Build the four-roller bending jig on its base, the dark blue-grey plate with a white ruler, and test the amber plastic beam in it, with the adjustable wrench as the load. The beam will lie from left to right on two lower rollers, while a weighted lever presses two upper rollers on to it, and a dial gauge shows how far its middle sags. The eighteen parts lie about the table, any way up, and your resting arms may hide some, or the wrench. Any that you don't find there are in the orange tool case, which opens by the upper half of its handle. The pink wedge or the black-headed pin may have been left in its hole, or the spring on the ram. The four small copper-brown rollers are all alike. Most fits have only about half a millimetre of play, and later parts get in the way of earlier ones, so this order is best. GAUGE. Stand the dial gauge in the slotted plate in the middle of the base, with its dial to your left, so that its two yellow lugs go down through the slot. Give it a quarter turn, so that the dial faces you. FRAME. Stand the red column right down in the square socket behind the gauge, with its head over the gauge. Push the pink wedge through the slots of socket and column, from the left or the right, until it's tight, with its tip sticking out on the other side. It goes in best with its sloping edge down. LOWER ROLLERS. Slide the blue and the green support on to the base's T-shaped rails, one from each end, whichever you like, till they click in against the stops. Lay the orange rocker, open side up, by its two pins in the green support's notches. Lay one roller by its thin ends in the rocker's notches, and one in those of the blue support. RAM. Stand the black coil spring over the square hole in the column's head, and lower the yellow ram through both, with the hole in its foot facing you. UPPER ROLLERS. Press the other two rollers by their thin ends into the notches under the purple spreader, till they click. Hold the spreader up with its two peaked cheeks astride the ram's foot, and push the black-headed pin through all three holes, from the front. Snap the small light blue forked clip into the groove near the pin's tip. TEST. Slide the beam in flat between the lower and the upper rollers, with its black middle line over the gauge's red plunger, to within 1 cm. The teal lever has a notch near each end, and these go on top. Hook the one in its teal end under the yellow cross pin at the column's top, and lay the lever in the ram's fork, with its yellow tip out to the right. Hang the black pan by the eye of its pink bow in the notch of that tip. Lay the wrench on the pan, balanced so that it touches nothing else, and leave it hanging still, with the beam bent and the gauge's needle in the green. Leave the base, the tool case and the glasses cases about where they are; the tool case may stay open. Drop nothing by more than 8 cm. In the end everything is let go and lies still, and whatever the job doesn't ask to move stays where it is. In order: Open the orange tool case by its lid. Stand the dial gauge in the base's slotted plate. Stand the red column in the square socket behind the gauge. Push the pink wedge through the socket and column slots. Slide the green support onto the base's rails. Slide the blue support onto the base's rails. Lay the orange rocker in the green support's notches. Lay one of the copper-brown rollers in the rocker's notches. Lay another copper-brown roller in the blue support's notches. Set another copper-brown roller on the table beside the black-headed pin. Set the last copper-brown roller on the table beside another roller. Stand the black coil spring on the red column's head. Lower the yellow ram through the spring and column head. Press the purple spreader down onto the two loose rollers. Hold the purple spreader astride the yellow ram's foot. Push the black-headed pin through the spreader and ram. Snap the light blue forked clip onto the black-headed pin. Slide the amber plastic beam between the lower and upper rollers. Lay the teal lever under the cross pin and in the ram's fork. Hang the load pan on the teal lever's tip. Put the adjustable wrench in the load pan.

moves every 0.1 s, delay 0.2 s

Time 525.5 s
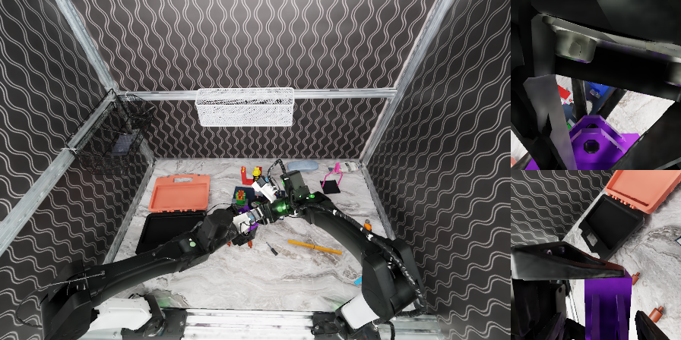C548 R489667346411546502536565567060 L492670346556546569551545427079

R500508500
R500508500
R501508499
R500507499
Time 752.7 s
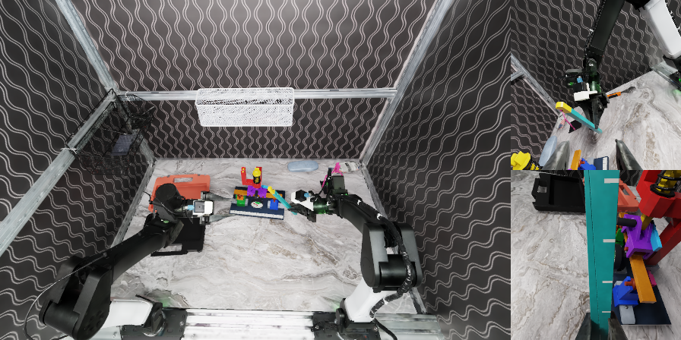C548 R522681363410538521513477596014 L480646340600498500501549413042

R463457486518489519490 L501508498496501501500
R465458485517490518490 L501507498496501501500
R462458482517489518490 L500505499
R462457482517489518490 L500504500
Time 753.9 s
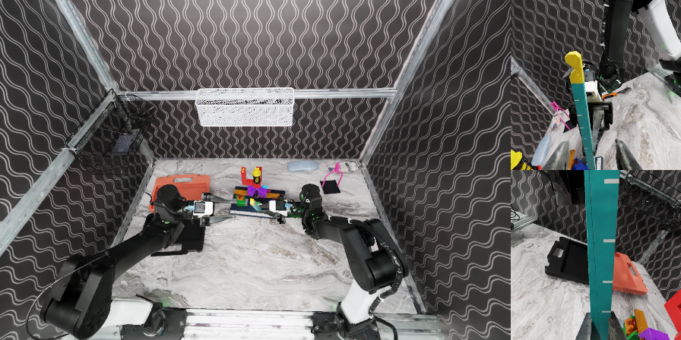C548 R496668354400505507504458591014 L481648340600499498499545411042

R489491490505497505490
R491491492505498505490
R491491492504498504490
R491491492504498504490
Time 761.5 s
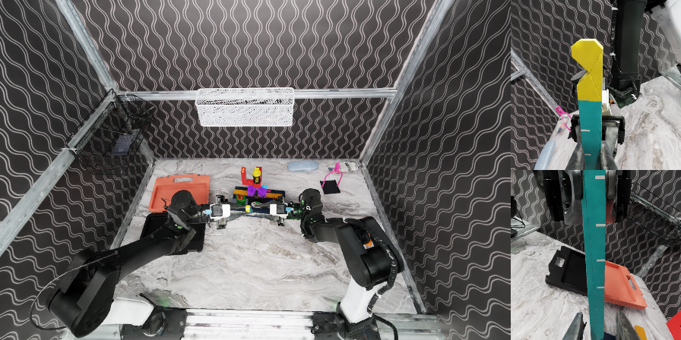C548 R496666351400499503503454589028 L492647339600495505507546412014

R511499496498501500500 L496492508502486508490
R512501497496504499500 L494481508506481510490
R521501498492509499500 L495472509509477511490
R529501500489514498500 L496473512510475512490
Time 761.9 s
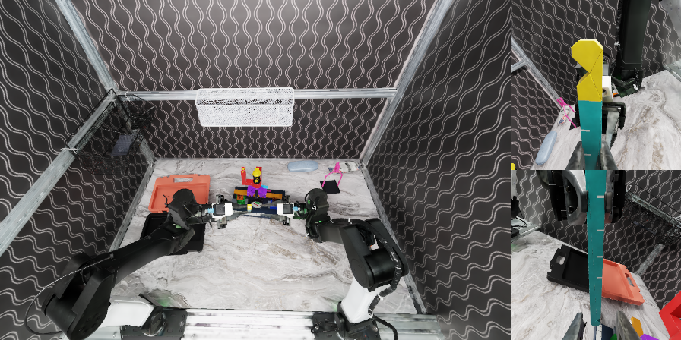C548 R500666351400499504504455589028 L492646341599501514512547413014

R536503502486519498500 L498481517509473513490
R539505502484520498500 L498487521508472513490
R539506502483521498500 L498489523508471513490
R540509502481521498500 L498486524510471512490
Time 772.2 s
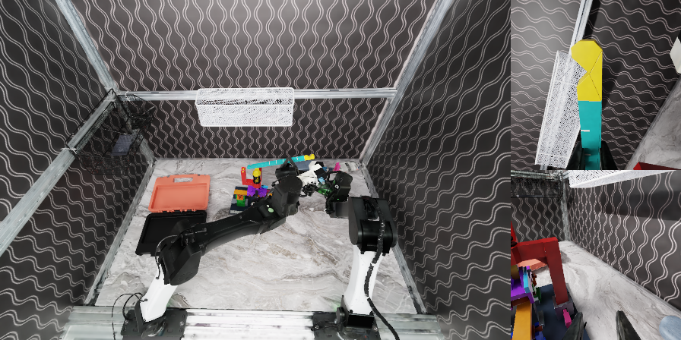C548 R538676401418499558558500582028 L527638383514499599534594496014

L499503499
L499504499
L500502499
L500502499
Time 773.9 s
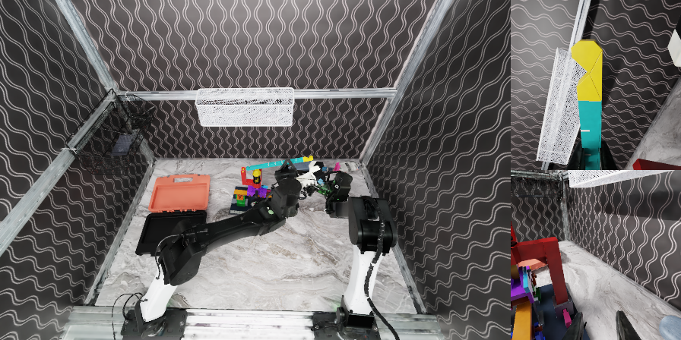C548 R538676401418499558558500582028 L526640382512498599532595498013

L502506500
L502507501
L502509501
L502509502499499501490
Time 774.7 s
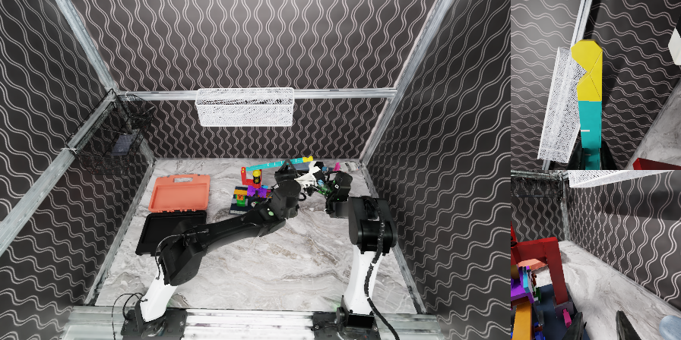C548 R538676401418499558558500582028 L526640382511497599533594499013

L503515503
L503516503499500503490
L503517503
L503517503
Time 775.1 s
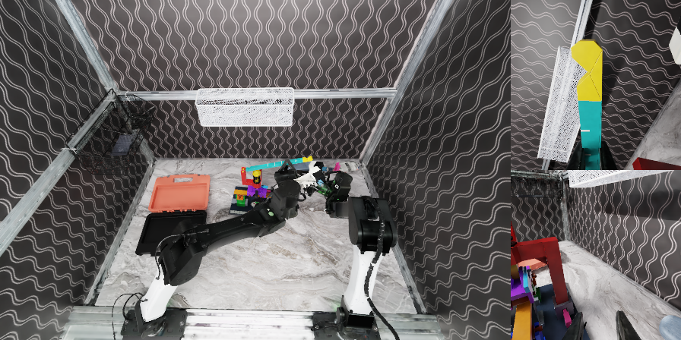C548 R538676401418499558558500582028 L526640382511497599533594499013

L503517504
L503516504
L503516504
L503516504
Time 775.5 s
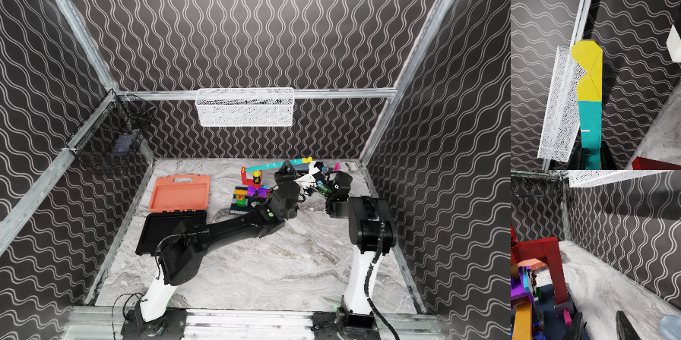C548 R538676401418499558558500582028 L526641382511497599533595500013

L503515504
L503515504
L503515504
L503515504
L503515503
L503513502
L503510501
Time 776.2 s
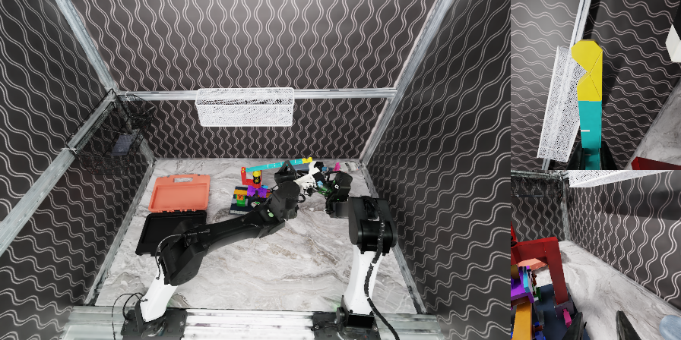C548 R538676401418499558558500582028 L526642382511497599532595499013

L501506501
hold
hold
hold
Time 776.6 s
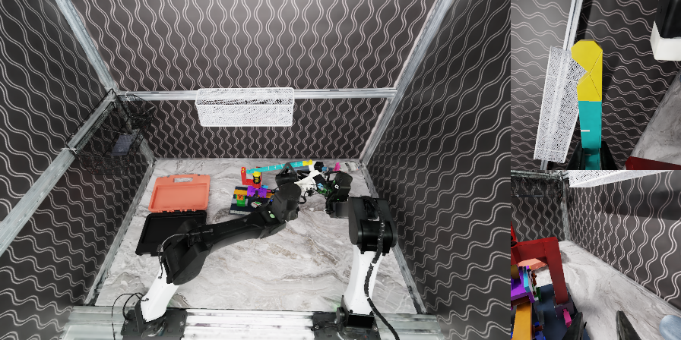C548 R538676401418499558558500582028 L526645382511498599530595499013

hold
L499498500501500499490
L498497500501501498490
L497497500501501497490
L496496500502501496490
L496496500501501496490
L495496500500501497490
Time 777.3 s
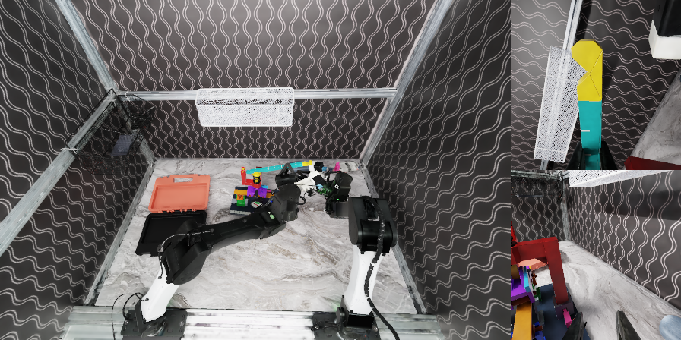C548 R538676401418499558558500582028 L526645382511497599531595500013

L496496500500501497490
L496496501499501497490
L496496501499501497490
L496496501499501497490
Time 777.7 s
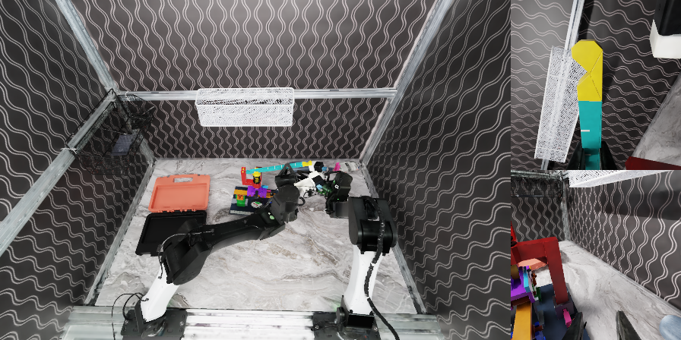C548 R538676401418499558558500582028 L526645382511496599531595500013

L497496500499501497490
L498496500499501497490
L499497500
hold
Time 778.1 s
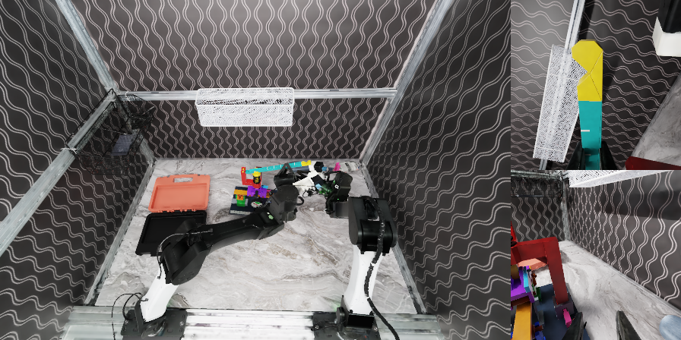C548 R538676401418499558558500582028 L525645382512496599533594500013

hold
hold
hold
L499500500
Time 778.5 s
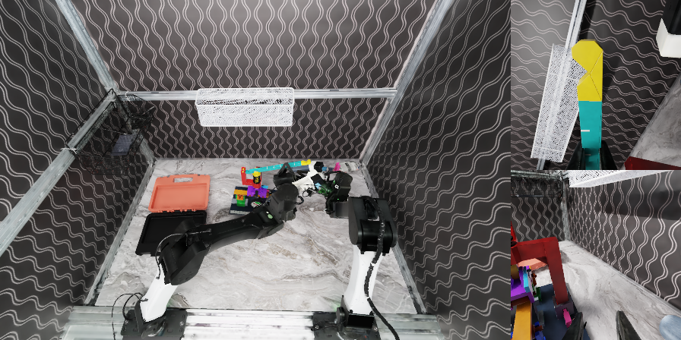C548 R538676401418499558558500582028 L525645382512497599534594499013

L498500500
L497500500
L496500501
L496500501
L495500501
L495500501
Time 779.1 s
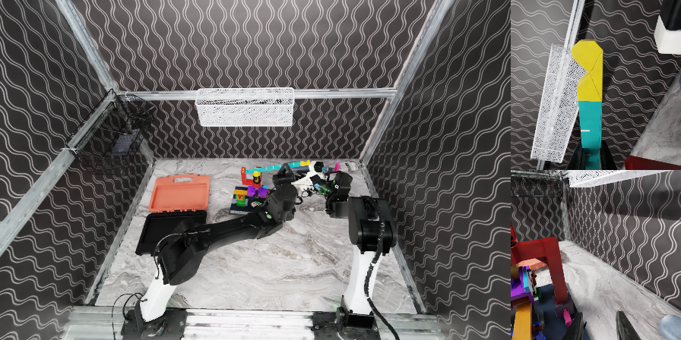C548 R538676401418499558558500582028 L524645382513497599533594498013

L495500501
L496499501
L496499500
L496499500
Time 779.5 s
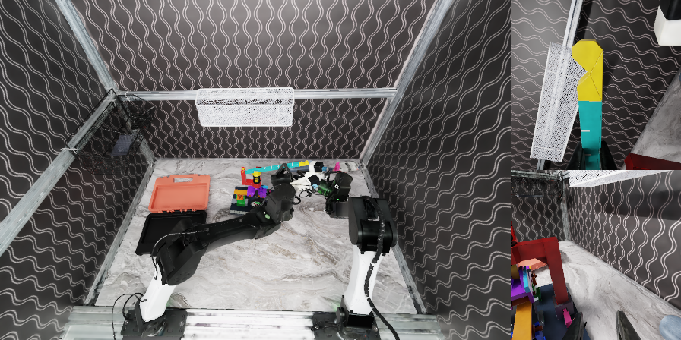C548 R538676401418499558558500582028 L523646382513498599532595498013

L495500501
L495499501
L495499501
L496499501
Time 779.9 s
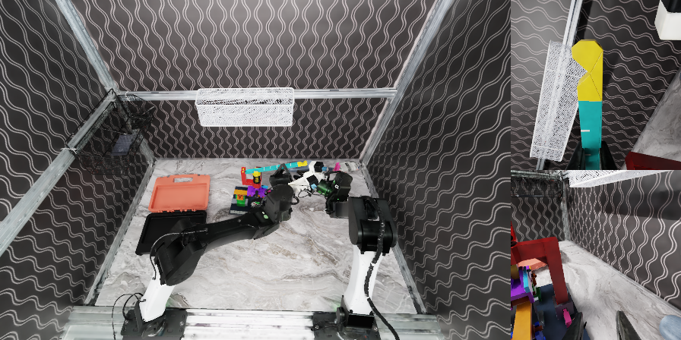C548 R538676401418499558558500582028 L522646383513498599533595498013

L496500501
L497499500
L498499500
hold
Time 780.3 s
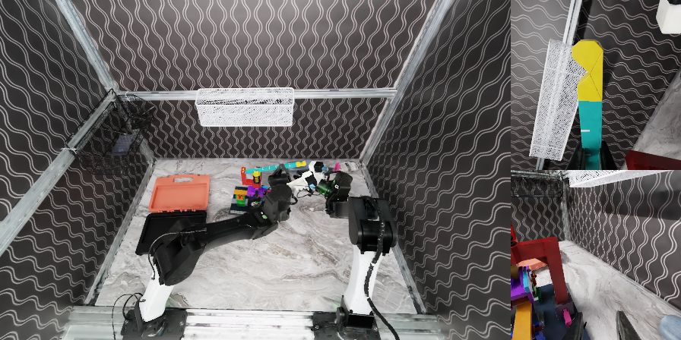C548 R538676401418499558558500582028 L521646383513498599533594498013

hold
hold
L499501500501499502490
L500503500501498505490
L501506500500498508490
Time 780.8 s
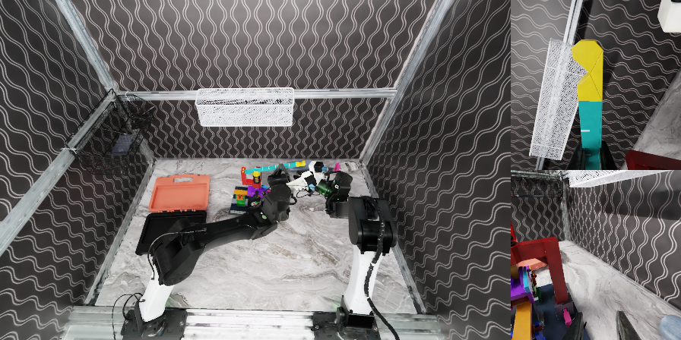C548 R538676401418499558558500582028 L521646383513497599533594498013

L502509499500498510490
L503511499501499513490
L504513499501499514490
L504512500501499513490
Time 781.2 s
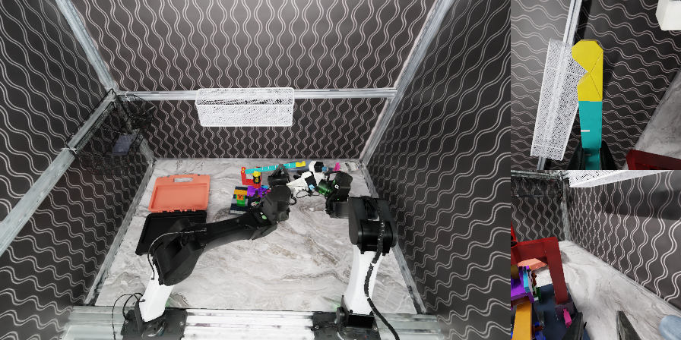C548 R538676401418499558558500582028 L521648383513498599528596498013

L505511500501499512490
L505510500501499509490
L505510500501499508490
L504508500501499507490
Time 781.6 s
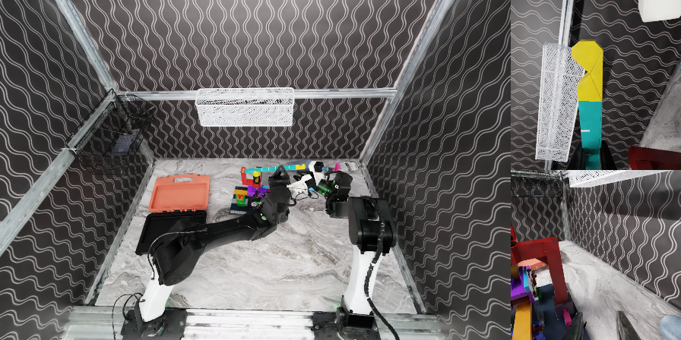C548 R538676401418499558558500582028 L521649383513499599523597498013

L504507500501499506490
L504507500502499505490
L504506500502498505490
L503505500501499504490
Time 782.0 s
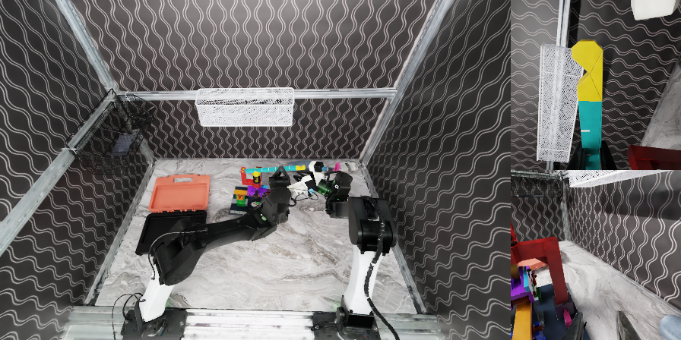C548 R538676401418499558558500582028 L521650383513498599520598499013

L502503500
L501502501
hold
hold
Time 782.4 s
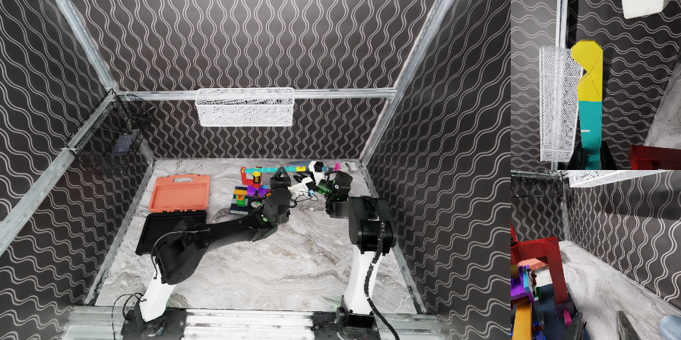C548 R538676401418499558558500582028 L521651383513498599517599500013

hold
hold
hold
hold
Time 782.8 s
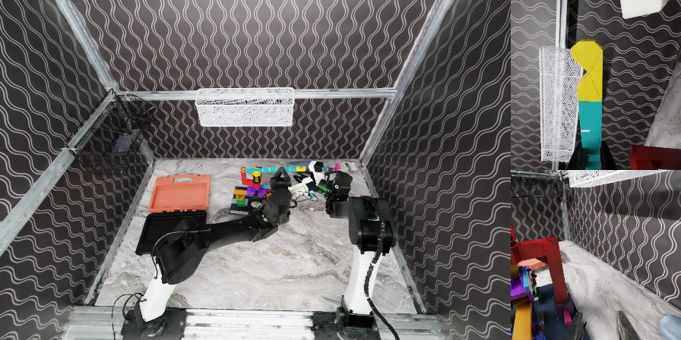C548 R538676401418499558558500582028 L521651383512497599517599500013

hold
L500501500500500500531
L500500499500500500531
L500500500500500500524
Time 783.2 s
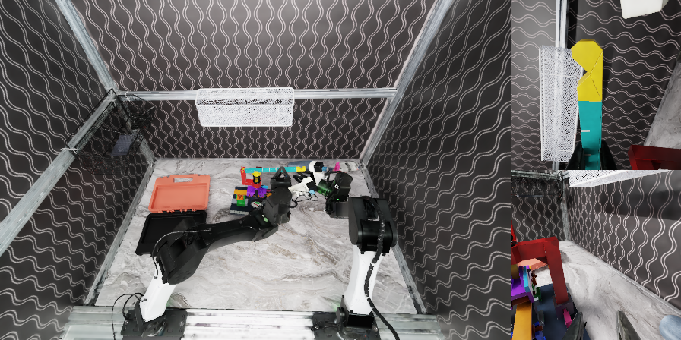C548 R538676401418499558558500582028 L521651383512498599517599500019

L500498499
L500497499
L500497499
L499496498
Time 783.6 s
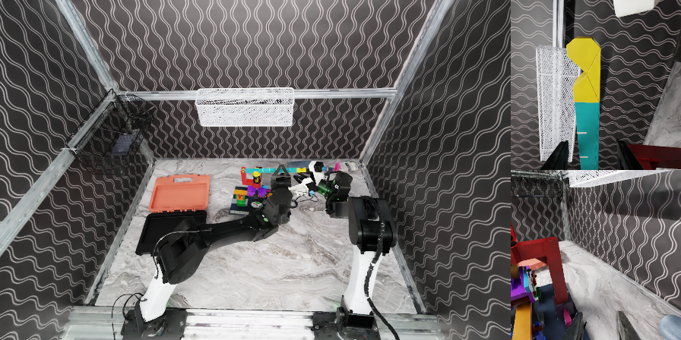C548 R538676401418499558558500582028 L521652383511498599516599500043

L498495496501499498500
L497496490
L497496484
L497496484
L496492483
L494484485502500496500
L493484485502500497500
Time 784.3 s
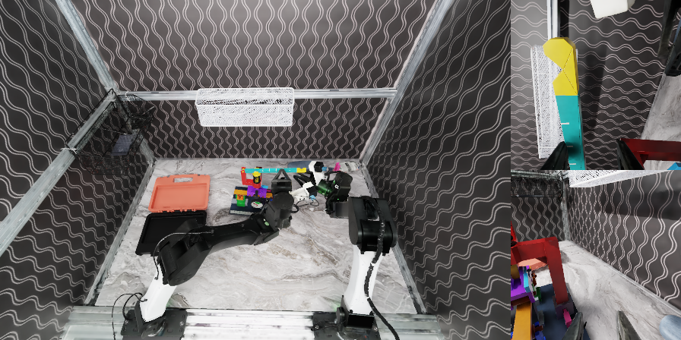C548 R538676401418499558558500582028 L522655380511499599515599499043

L494484484502500497500
L494484486502500497500
L494482486502500497500
L494481487502501496500
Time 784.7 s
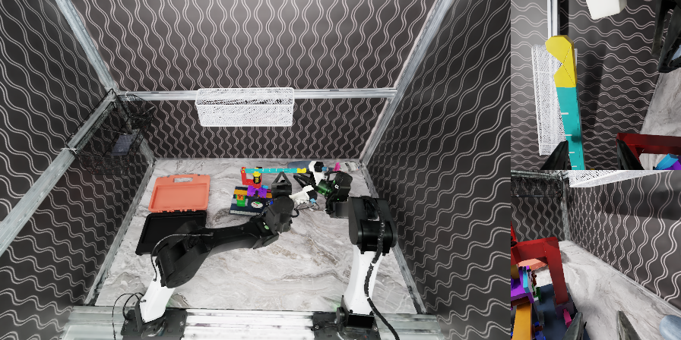C548 R538676401418499558558500582028 L522656377511500599513599498043

L493480488502501496500
L494480490503501496500
L494481492503500496500
L495482494503500496500
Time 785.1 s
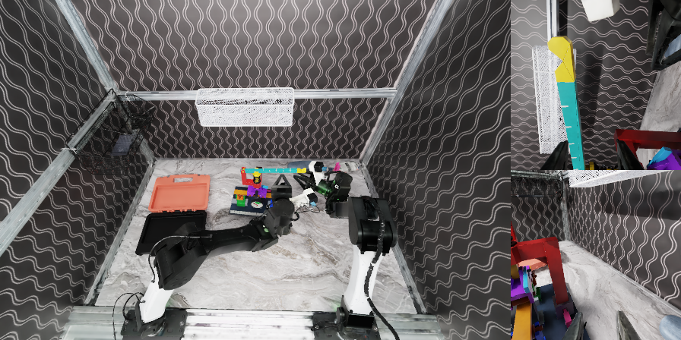C548 R538676401418499558558500582028 L521656375512501599513599498043

L495482494502500497500
L495483494502500497500
L495483494502500497500
L495484495502500497500
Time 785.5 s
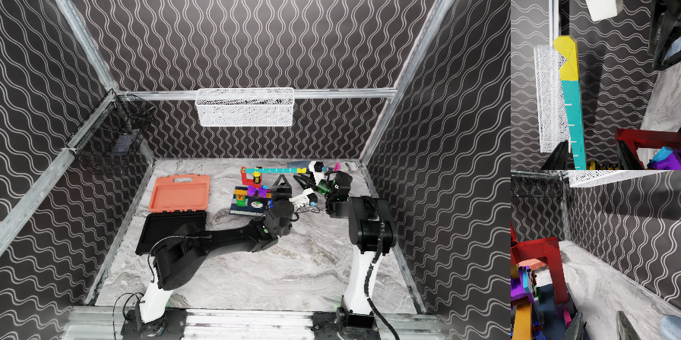C548 R538676401418499558558500582028 L521655374512500599515599499043

L497488497
L498495499
hold
L500504500
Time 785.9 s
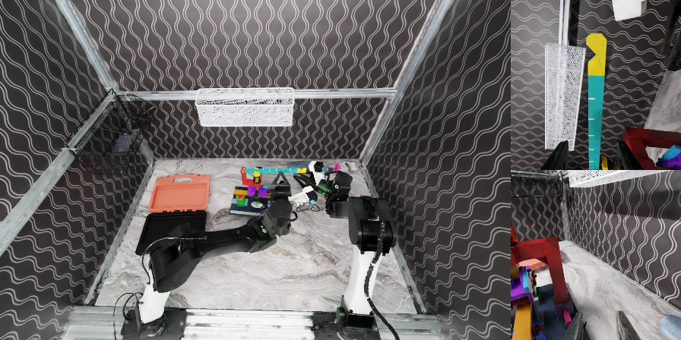C548 R538676401418499558558500582028 L520650373511497599518598500043

L501503501
L501502501
L501502500
hold
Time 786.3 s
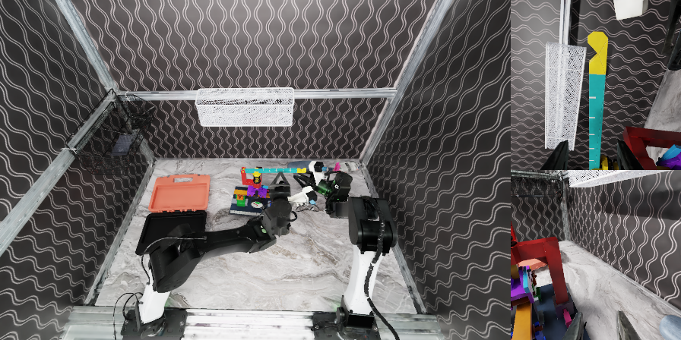C548 R538676401418499558558500582028 L520651373511498599518598500043

hold
L501502501
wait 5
R499504500495500501500 L491500500501498498500
R499508500491501501500 L482499499502496496500
R496512500485500502495 L468500495503493494500
R494513500481500502495 L458496490504491491500
R493510500482500503500 L455487490505490489500
R493506500483501503500 L452483490506489488500
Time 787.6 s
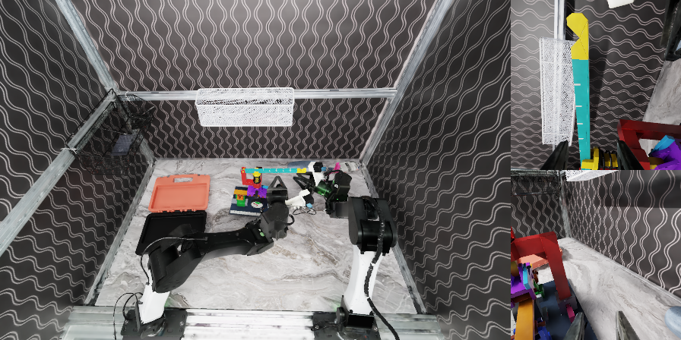C548 R537681401418505557557511581024 L515656371508498600517599500043

R494501502484501503500 L450485491506489488500
R494498502484501503500 L447491490505489489500
R496491503490500502500 L461492494504492491500
R495489503490500502492 L461492494504492491500
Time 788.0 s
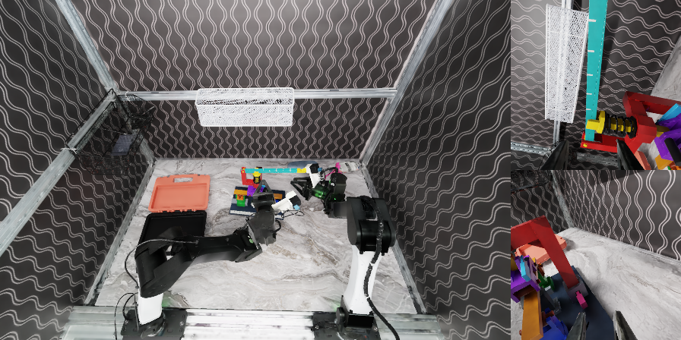C548 R535689400418515555557531576024 L500655368497494600524597506043

R494489503489500502492 L459492492505491491500
R493490503488500502500 L451496489504490491500
R492490503487500502500 L448496489505489490500
R492491503486500502500 L448496489505489490500
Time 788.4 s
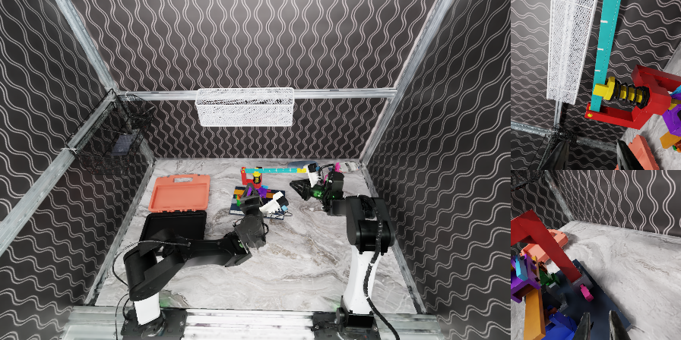C548 R533691400418520553556542572017 L490656366490493599528596510043

R492492502485500503500 L449496489505490490500
R492493502485500503493 L449497488505490491500
R492496501484500503493 L449497488505490491500
R492497501484499503500 L450498488505490491500
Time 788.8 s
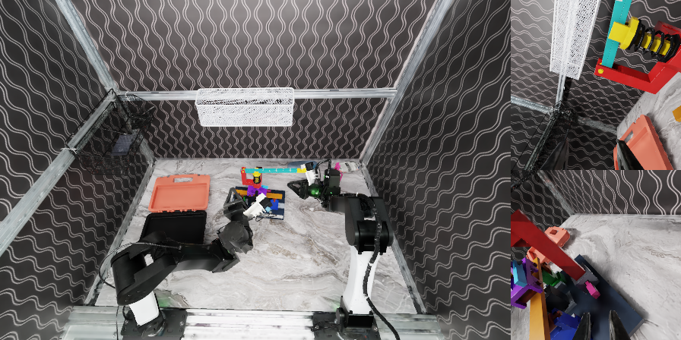C548 R531693400417526549555554564014 L475657362480491598532593515043

R492500501483499503500 L450499488504490491500
R492503501482499503500 L450500488504490491500
R491508499481499503500 L451500488504490491500
R491510498480499503500 L451502488505491491500
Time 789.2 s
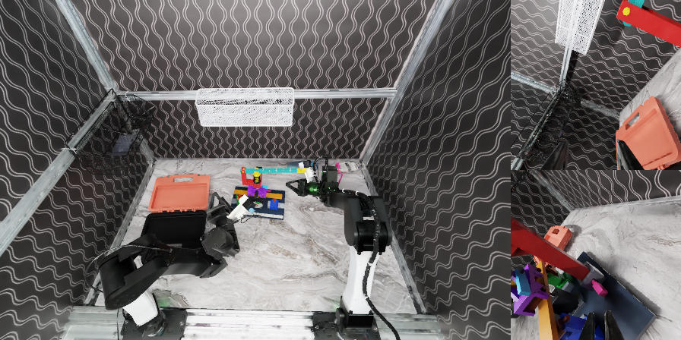C548 R529693400416531544553565555010 L460659359470490595535591521043

R490510497480499504500 L452503488504491491500
R491508498481499504500 L453503488504491491500
R490507498481498504491 L454503488505491491500
R489507498480498504491 L454505488504491492500
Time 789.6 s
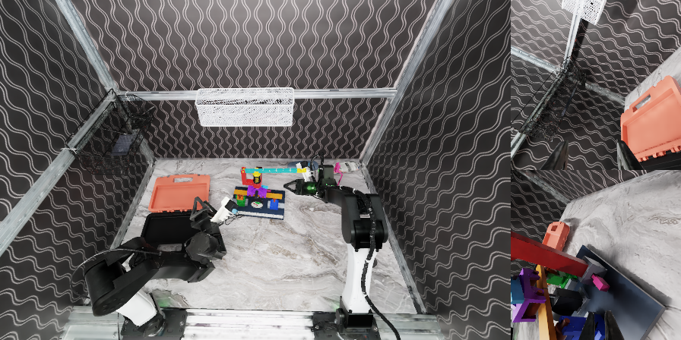C548 R527698400415537538552575541010 L445660356460490591538589527043

R490505497481498505500 L460506490504493493500
R488506495479497505500 L462504490503493493500
R488507495476497506500 L463504491504494493500
R490504496482498505500 L474504494502496496500
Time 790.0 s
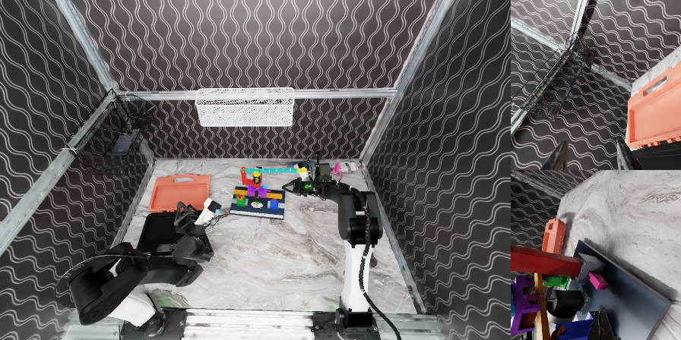C548 R525701400414542531550583526000 L432661353451490587540586533043

R489505494480498505500 L478506495501497497500
R489505493479498506500 L481507496500498498500
R490501496484498505500 L484506496
R490502496484498505500 L488505498500499499500
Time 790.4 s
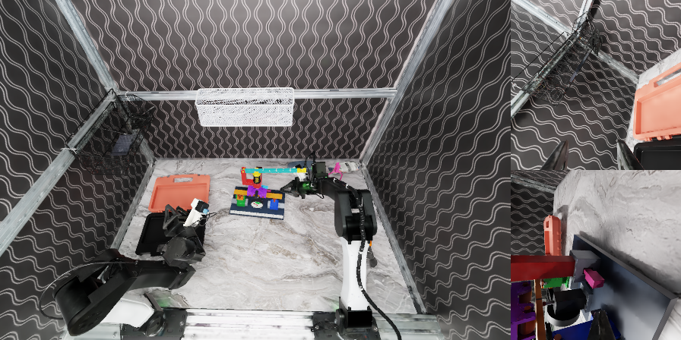C548 R523705400413544523547587511000 L423662351445490583542583538043

R489502496484498506500 L492504499
R487501501487498506500 L494505500
R487502500490498505500 L496504500
R488500499493498504500 L500504501
